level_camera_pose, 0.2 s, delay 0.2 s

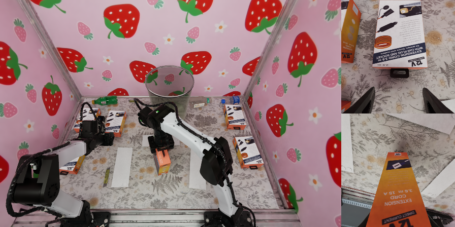R -44 716 364, -4 99 -10, 96 7 28, 50. L -351 813 503, 4 77 64, 100 0 -7, 72. Camera 885, 0 77 63, 100 0 0
R489679341496599490596507528050 L412703376504577564600500493072

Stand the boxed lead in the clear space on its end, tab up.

R490679340498599488596506527037
